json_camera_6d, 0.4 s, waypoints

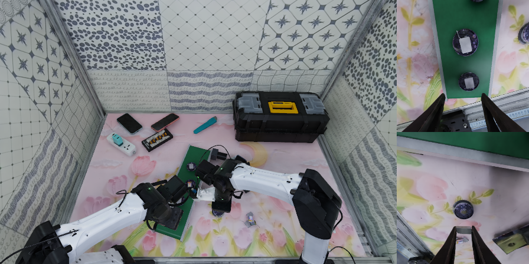R 84 278 841, 0 64 77, 16 -76 63, 23. L -108 304 789, 6 51 86, 94 27 -22, 60. Camera 887, 0 -64 -77
{"right": {"position": [0.084, 0.278, 0.841], "rotation": [-0.987, -0.123, 0.106, 0.162, -0.759, 0.631], "gripper": 0.023}, "left": {"position": [-0.108, 0.304, 0.789], "rotation": [0.342, -0.816, 0.466, 0.938, 0.266, -0.222], "gripper": 0.060}}

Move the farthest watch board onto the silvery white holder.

{"right": {"position": [0.082, 0.283, 0.847], "rotation": [-0.991, -0.099, 0.091, 0.134, -0.766, 0.629], "gripper": 0.017}, "left": {"position": [-0.108, 0.304, 0.789], "rotation": [0.337, -0.815, 0.471, 0.940, 0.267, -0.212], "gripper": 0.059}}
